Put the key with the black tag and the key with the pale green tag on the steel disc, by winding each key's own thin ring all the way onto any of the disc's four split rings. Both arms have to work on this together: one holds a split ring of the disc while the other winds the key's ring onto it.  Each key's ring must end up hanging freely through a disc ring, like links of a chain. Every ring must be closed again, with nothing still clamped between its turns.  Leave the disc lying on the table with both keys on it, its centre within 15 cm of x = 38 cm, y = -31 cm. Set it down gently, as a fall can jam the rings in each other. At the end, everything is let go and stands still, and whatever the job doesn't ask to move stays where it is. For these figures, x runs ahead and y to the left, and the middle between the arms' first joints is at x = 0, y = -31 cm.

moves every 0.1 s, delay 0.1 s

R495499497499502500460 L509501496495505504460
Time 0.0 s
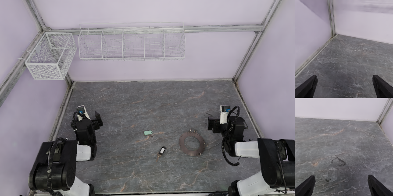C550 R593696377497541591600499503090 L417687379467526591593497535090

R490499495498503501460 L519503493490511507460
R487498492498505501460 L526503489486515510460
R486496491498506502461 L531505488484518512461
R489498489497508502471 L532511486481519513471
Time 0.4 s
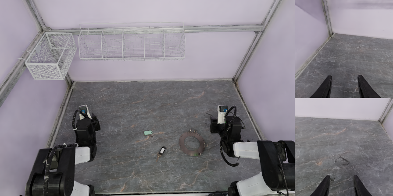C550 R588695376498542591600499503022 L423685377474531592596505526022

R490500488496509502490 L532515485480520514490
R491502487495510501500 L532513486480521514500
R491502487495510501500 L532509487482521514500
R493502488496510501500 L532505489484522514500
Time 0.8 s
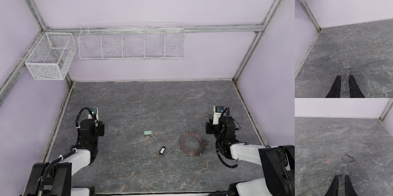C550 R582695373502546589600501498012 L434690373489546588598522501013

R493500489496511501500 L532504488485522514500
R493499491497511501500 L531504488485523513500
R492496492498511501500 L531503487486523513500
R492494493499511501500 L531503487486523513500
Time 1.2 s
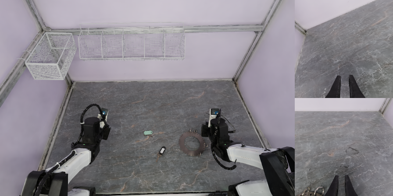C550 R577697369507550586600501492012 L444692369501558581592531477013

R492492493499511502500 L532502486487524513500
R492493493499511502500 L532502486488524512500
R492495494499511502500 L531501486488524512500
R492497493499510501500 L531501485489524511500
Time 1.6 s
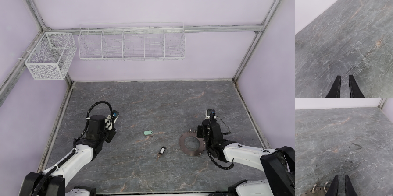C550 R572696367511552585599502486012 L454693365512568572580537452013

R492498492499510501500 L531501485489524511500
R492500492498510500500 L530504485488525511500
R492502492497511500500 L530506484487525511500
R492503492497511500500 L530506484488526510500
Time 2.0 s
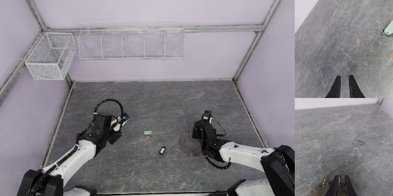C550 R566696364514554583598503481012 L463694361520577561562538431013

R493504491497511500500 L531505483488526509500
R494504491498510499500 L531505482489526509500
R494505491498510499500 L531504482489526508500
R493504491498510499500 L531504482489526508500
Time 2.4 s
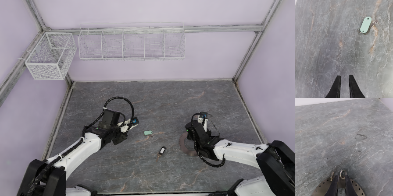C550 R562698362518557580597504476012 L472696357526584548542535417013

R493504491498510499500 L530504482489526507500
R493504491498510499500 L530504481489527507500
R494504490498510498500 L530504480489527506500
R497505492498509498500 L530504480488528506500
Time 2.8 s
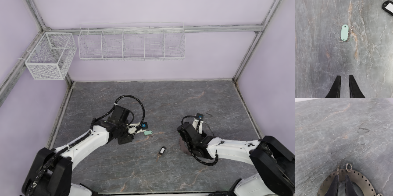C550 R557700360521559578595505470012 L481697353530589533518529406013

R499505494499508498500 L530504479488527505500
R502505496499508497500 L530504478488528505500
R501505497499507497500 L530505476488528504500
R499504498500506497500 L530504476488528504500
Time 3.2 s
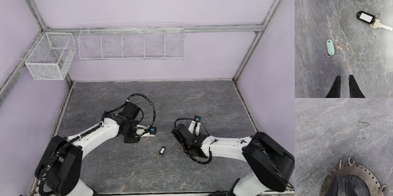C550 R555703359525562574593505465012 L492699349532594515488520403013

R499504497500506497500 L529504476487527503500
R500504498500505497500 L529504476487527503500
R502504500500504497500 L529504475486528503500
R504503502501504497500 L529504473486528503500
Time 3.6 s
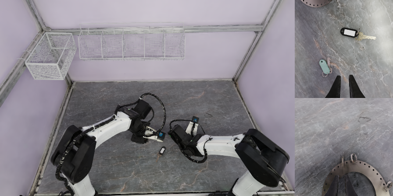C550 R554705358527563573592505462012 L501700346531595501465512407013

R505503503501503496500 L528503472485528502500
R504501503502502497500 L517502476488519501500
R504500505502502497500 L514503478489517501500
R504500506503502497500 L513503480490515500500
